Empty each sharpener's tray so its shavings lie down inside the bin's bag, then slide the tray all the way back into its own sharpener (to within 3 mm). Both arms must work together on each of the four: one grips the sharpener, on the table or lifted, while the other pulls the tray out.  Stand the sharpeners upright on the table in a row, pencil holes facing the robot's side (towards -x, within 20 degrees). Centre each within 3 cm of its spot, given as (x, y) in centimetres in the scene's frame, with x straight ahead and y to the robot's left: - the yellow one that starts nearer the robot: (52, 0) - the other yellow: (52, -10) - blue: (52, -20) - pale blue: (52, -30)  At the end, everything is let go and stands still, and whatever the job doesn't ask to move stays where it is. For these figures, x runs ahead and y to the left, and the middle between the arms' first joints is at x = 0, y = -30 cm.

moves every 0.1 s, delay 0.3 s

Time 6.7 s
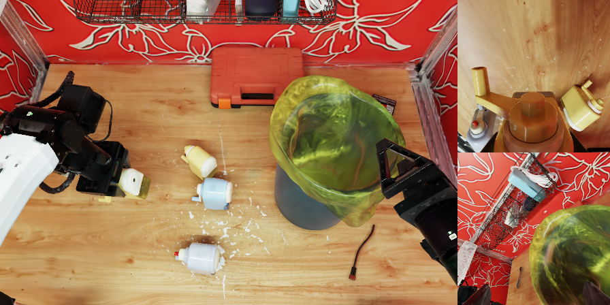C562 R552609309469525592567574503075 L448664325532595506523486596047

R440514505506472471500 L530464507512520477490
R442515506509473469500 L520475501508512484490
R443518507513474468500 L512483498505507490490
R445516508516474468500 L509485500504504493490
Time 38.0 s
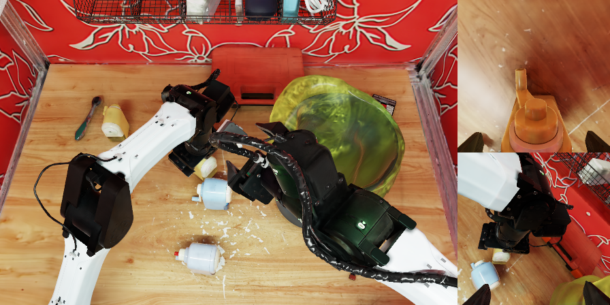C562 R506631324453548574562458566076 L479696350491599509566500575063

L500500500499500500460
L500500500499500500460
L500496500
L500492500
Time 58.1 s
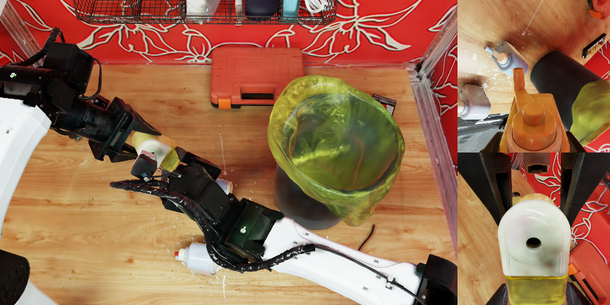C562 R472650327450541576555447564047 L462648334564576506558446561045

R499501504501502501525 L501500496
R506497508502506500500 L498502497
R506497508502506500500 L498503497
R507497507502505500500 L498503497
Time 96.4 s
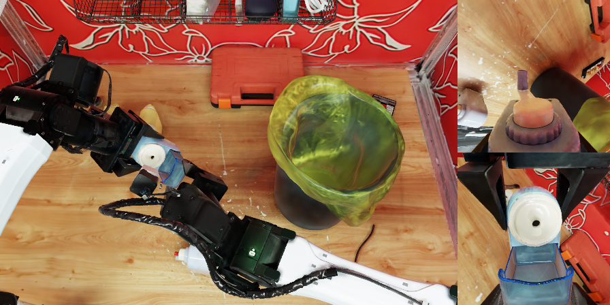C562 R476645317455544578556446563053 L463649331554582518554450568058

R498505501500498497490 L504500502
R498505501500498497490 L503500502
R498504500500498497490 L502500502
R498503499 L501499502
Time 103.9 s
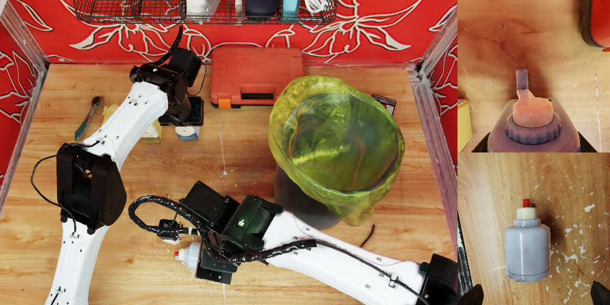C562 R489680291470595506512498599088 L471695378503596528600498498058

L500516498498500503490
R500498501 L501510497
R499498502 L501505498
R499498502 L501505498
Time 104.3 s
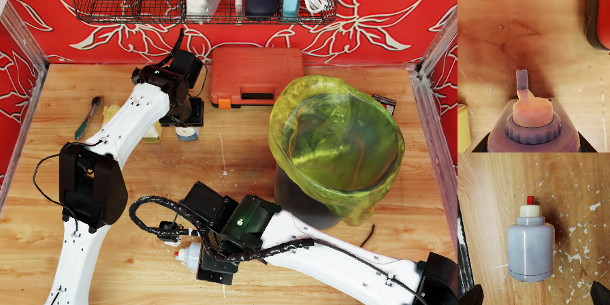C562 R489680290470595504511499599088 L470698378501596528600500498058

R498498502 L501505498
R498498501 L501505498
R498498501 L501505498
R498498501 L501504498
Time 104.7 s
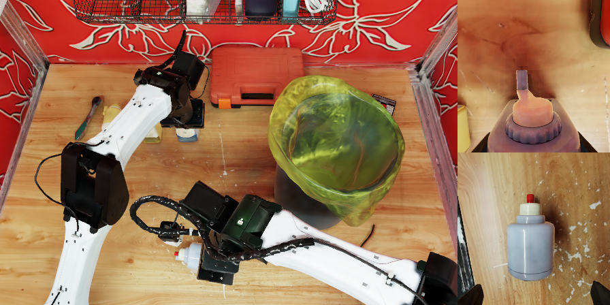C562 R490680290470595504511499599088 L470698378500596529600501498058

L501504498
L501504498
L501504498
L501504498
L501504498
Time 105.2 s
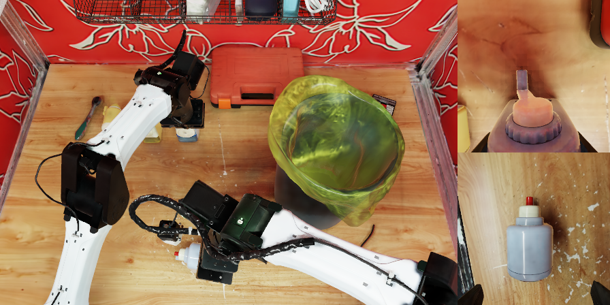C562 R489679291470595504511499599088 L470698378500596529600501498058

L500504498
L500504498
L500504498
L500504498
L500503499
R493510499 L500503499499500500524
R486520498500501500500 L500503499499500500524
R482530499 L500502499499500500521
R481535498 L499490501
R486533499 L500478504504499499500
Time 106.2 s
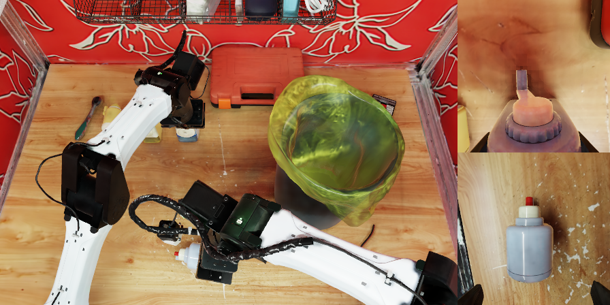C562 R488681291471595504511499599088 L471701378500597526600501498080

R490531500 L500477504505499499500
R492523501 L500471500505499499500
R494517500 L502465497505499499500
R497511499 L502456490504499499500
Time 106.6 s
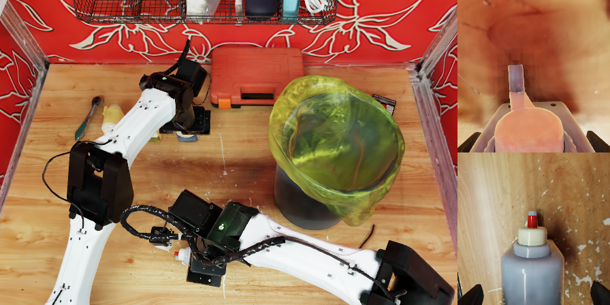C562 R483691291471596504511500599088 L470705377499597523600502497080

R500508498 L502454484503499500500
R502508497 L500459480
R503508496 L497465480
R503508496 L495470482
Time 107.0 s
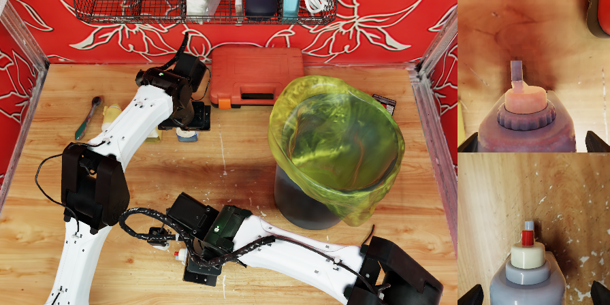C562 R481694292469595505512499599088 L472695375501596527600500497080

R503507496 L493473483
R501504498 L478474477498492503500
L464474470497487504500
L444474462497478505500
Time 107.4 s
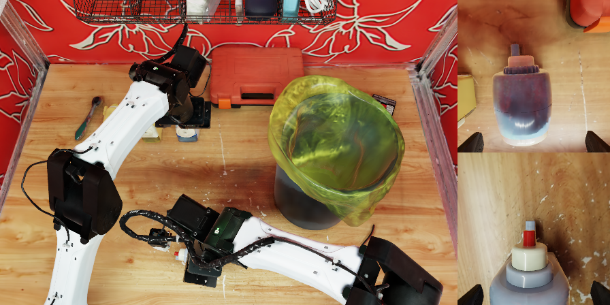C562 R482695291470595505512499599088 L472685370502596527600499497080

L432473461499471505500
L420475461502464505500
L416478462505460506500
L417483461508457506500
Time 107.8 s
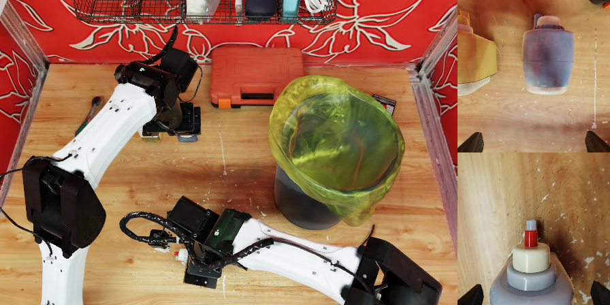C562 R482695291470595505512499599088 L462679358495597522599503510080

L420485463511456506500
L422487465513456506500
L423487467515457507500
L432489472515462507500
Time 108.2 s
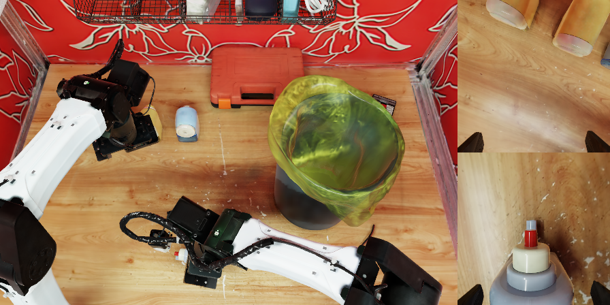C562 R482696291470595505512499599088 L436673343482596519587507548080

L440490476514466508500
L461493488510477506500
L477496497507486505500
L488498502504493504500
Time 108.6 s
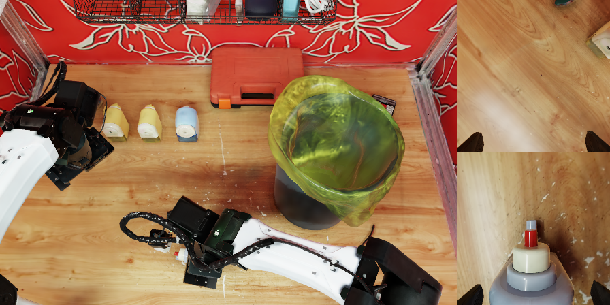C562 R482696291470595505512499599088 L415670332470593521562502578080

L491500501502496504500
L491499501502497504500
L492499500501497504500
L493499500501497503500
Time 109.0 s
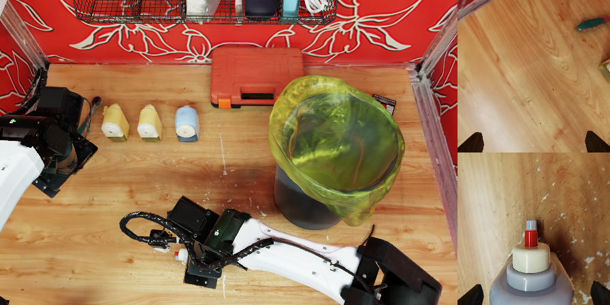C562 R482696291470595505512499599088 L412669331467591523554499584080

L495499500
L496499500
L498500499
hold
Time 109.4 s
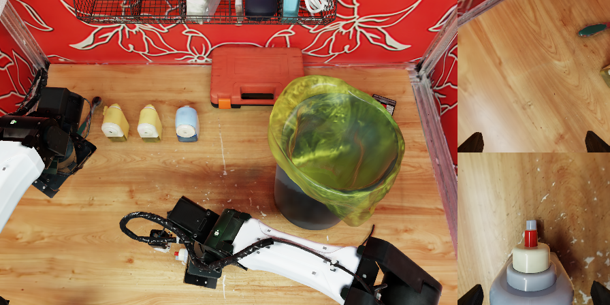C562 R482696291470595505512499599088 L410669331463590523553500585080

hold
hold
hold
R501500500500501500460
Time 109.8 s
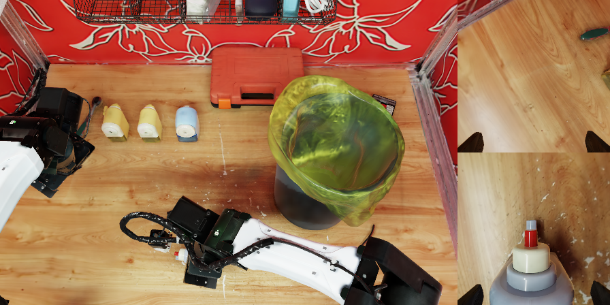C562 R482696291470595505512499599088 L410669331463590523552500586080

R501500500500501500460
R500499500500501500460
R500499501501501500460
R500499501501500500460
R500499501500500501460
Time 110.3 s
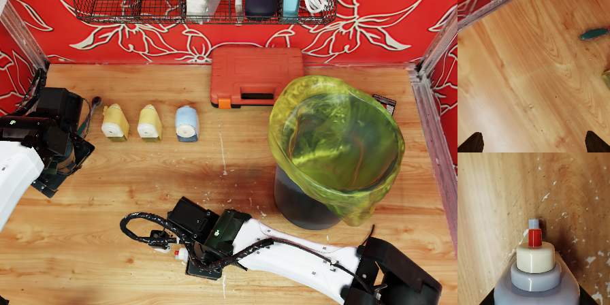C562 R482696291470595505512499599055 L410669331463590523552500586080

R500495500
R500491500
R500483501
R500475501
R494471513500504499490
R486467527501508500490
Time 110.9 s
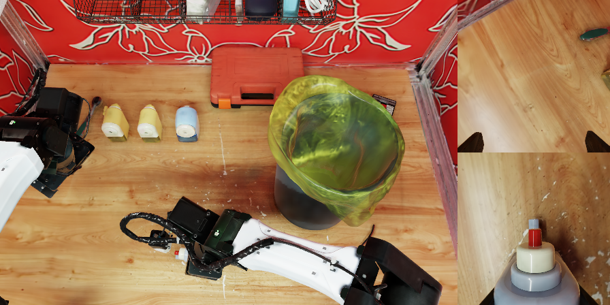C562 R482696291470595505512499599055 L410669331463590523552500586080

R475470546501513500490
R475481558500517499490
R478492565499520497490
R481496567499521498490
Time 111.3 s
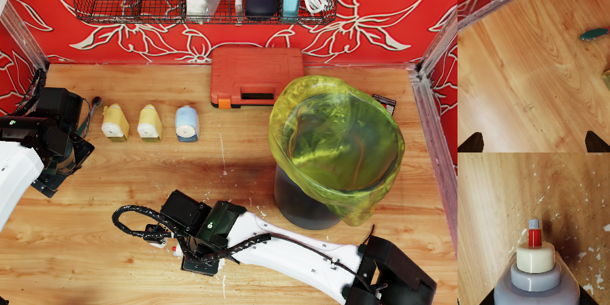C562 R478689295472596505517499599055 L410669331463590523552500586080

R481496564500520500490
R481496562502519502490
R484499553502516504490
R487502546503514504490
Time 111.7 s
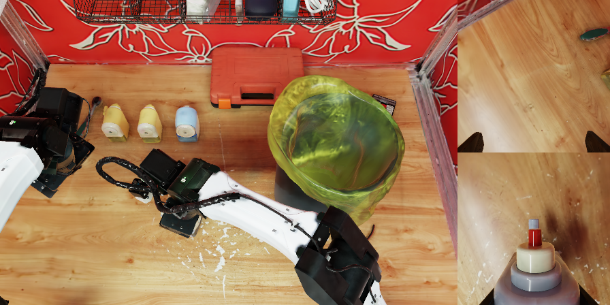C562 R470690317477597510536499593055 L410669331463590523552500586080

R494505529502509503490
R497506517501505503490
R499502509502503503490
R498501508502502503490
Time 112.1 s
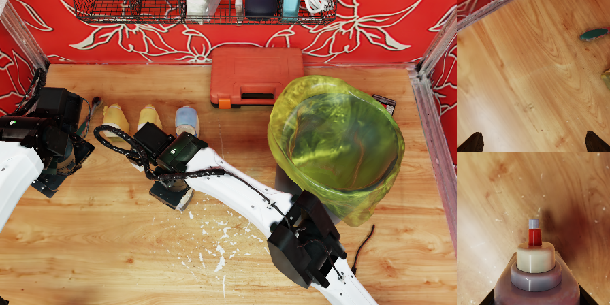C562 R465695331477596515549499587055 L410669331463590523552500586080

R498500508502501503490
R499500507
R500499506
R501499505
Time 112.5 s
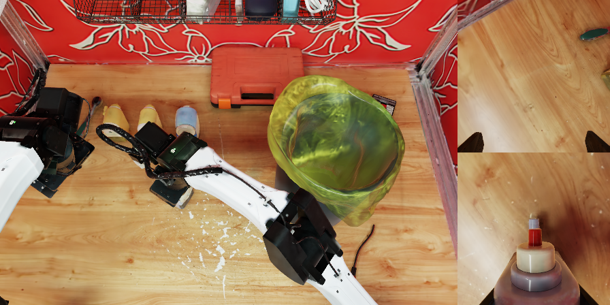C562 R465696331476596515550498586055 L410669331463590523552500586080

R501499505
R501500505
R501499505
R502500504
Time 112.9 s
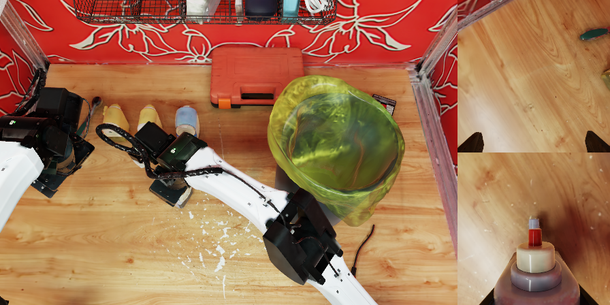C562 R464696332476596516550498586055 L410669331463590523552500586080

R502500504
R502499503
R502500502
R502500502
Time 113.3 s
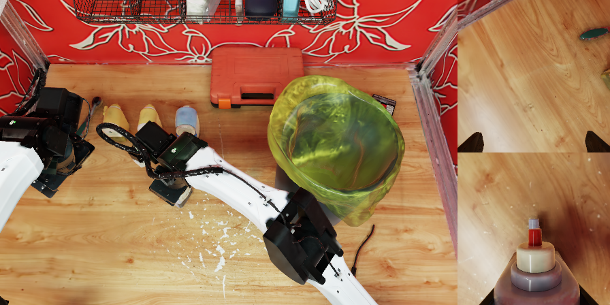C562 R464696332475595516551499586055 L410669331463590523552500585080

R501500502
R501500502
R501499502
R501500501
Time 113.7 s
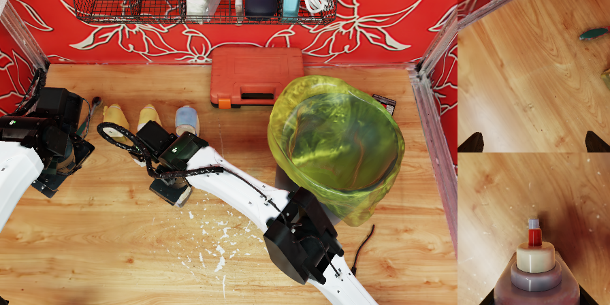C562 R464696332474595516551499586055 L410669331463590523552500585080

hold
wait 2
R500499500500500500529
R500500500500500500529
R500499500500500500525
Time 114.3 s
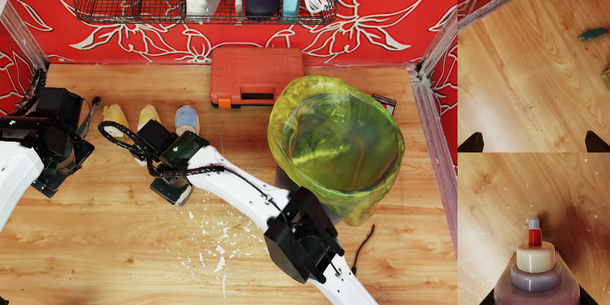C562 R464696333474595516551499586055 L410669331463590523552500585080

hold
R498500497
R498500497
R498500497
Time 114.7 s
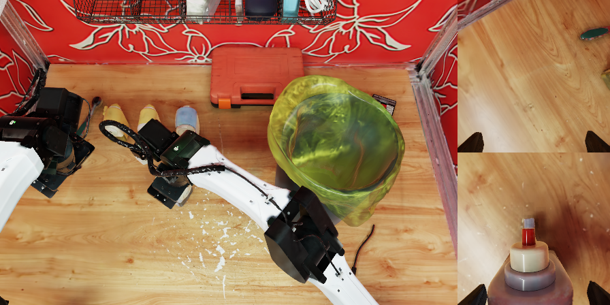C562 R465696333475595517552498586082 L410669331463590523552500585080

R498500497
R499499498
R501493497 L504500501500500497509
R503486496 L508500501500499495509
R506473494 L515500502499497492505
R509460493 L520500503499496490500
R511442492 L526500505499494488500
R510426492503500504500 L532503505497494487500
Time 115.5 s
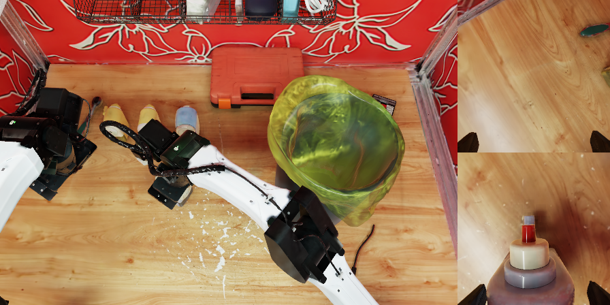C562 R466696332477596515552499586082 L411669330466591521551499586089

R515410488504504507500 L537505504495494487500
R522404483504508508500 L540506503494494487500
R531403476503515509500 L543506502494494490500
R533404475503520511500 L546507501493494492500
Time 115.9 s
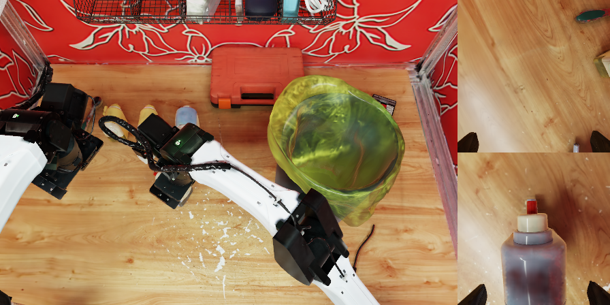C562 R469683330477596516552499586082 L419669331475595519547495588089

R537408474503524515500 L548508500493495497500
R539412474503527517500 L549509499493496500500
R542418473504528520500 L548510497495497504500
R543420475506528523500 L547510497496498507500
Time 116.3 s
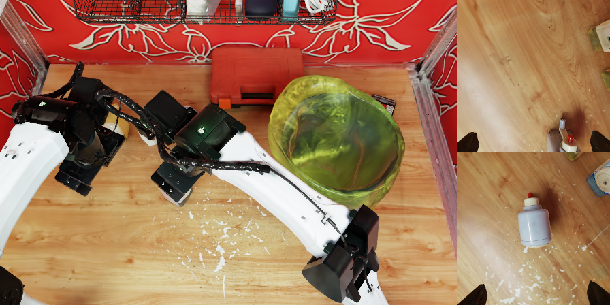C562 R478655324470593523564502577082 L433670332482597514544495589089

R546425477509525526500 L543510497499499510500
R546424481514523529500 L540509499501499512500
R549428486520520530500 L536510499504499514500
R553431492525518531500 L533509501506500514500
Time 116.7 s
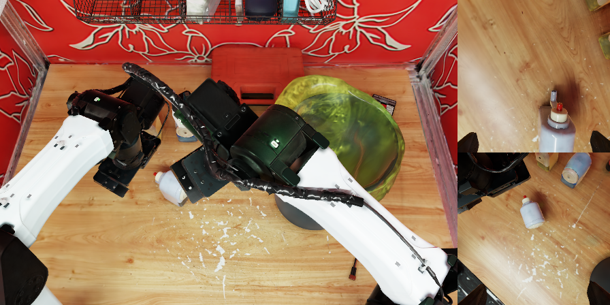C562 R492631314460585536580513559082 L451673331480597511547500588089

R556446502532514525500 L528510502507500514500
R557457511539512520500 L524510503508500514500
R555485524547509504500 L517511505508500512500
R553506533554507490500 L512511505507500511500
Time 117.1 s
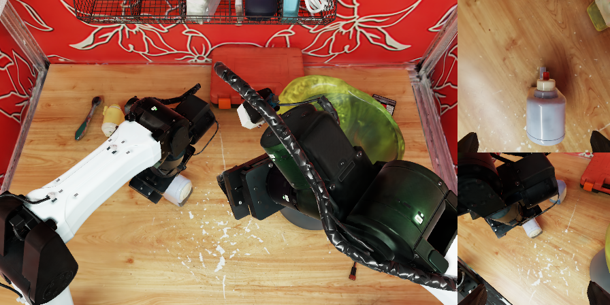C562 R511615305449564557584523550082 L465676329471594516551501586089

R546525541557505475500 L503511507505499508500
R539530544559504465500 L498512509504499506500
R521502533547501474500 L496510509503499505500
R508472520536500487500 L496509506502499505500
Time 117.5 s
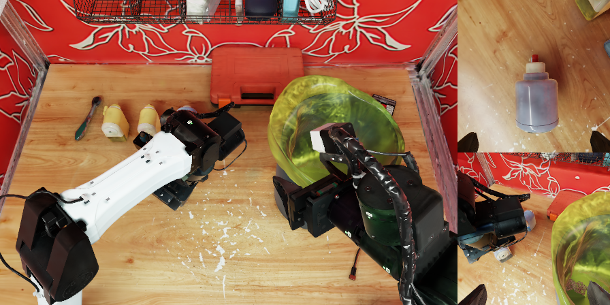C562 R531628311458542581588496547082 L470679328464591522552500585089

R501452510526499498500 L496508504501499505500
R501462505517500502500 L496508503500499505500
R502474502511501502500 L496508503500499505500
R503479501509501503500 L496508503500500504500
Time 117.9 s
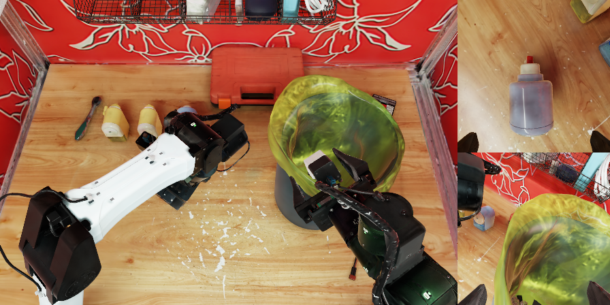C562 R535635318465525590582461542082 L470679330464590524552498585089

R503482501507501503500 L496507502500500504500
R502487501504501503500 L497504502
R501495501 L499502501
hold
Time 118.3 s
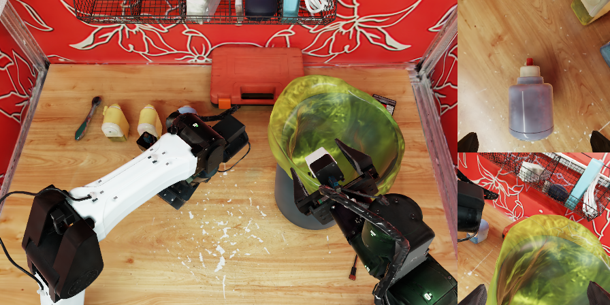C562 R536630319465517592582458539082 L470680330462589524552499585089

hold
hold
hold
L496508501
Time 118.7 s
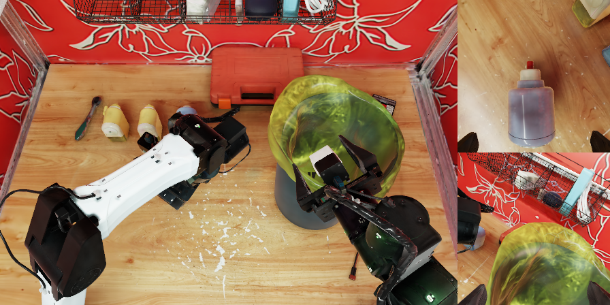C562 R536629319465515592583458538082 L469681330460589524552500585089

L492517502500498499500
L489526504
L487528509
L489525512502500498500
L492522513502501497500
L497515511502502497500
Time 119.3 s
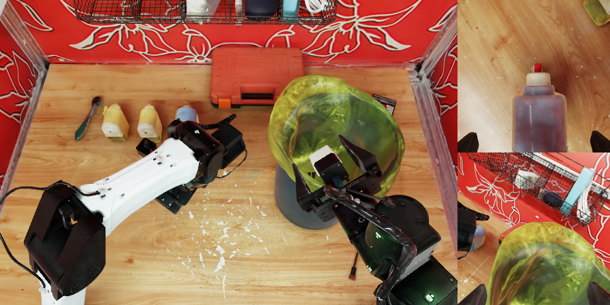C562 R536629319465515592583458538082 L465689330458588522550502587089

L498511509502502498500
L500506507
L500503504
L500502503
